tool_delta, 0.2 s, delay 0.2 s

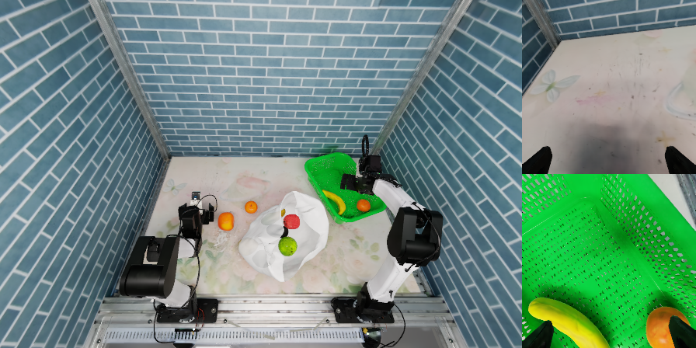R 436 774 584, 9 83 55, 98 4 -22, 94. L -255 810 490, -16 39 90, 98 16 11, 94. Camera 889, 2 77 64, 100 -2 0

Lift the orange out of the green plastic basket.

R494509495505485465478
